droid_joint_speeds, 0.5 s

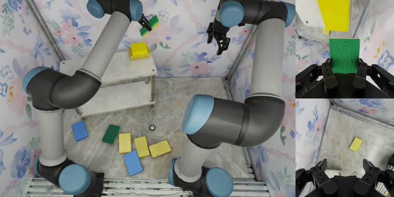R joints -195 -81 65 -75 -90 56, 560 -318 450, 1 0 -100, -95 -32 0, 85. L joints -203 -60 42 -89 -125 227, 678 4 494, -1 -62 -78, 97 19 -16, 52. Camera -147 -28 1034, 57 3 -82, 3 -100 -2

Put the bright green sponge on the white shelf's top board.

[0.00, 0.00, 0.00, 0.00, 0.00, 0.00, 0.00, 0.35, -0.44, 0.62, 0.14, 0.63, 0.45, 0.52]
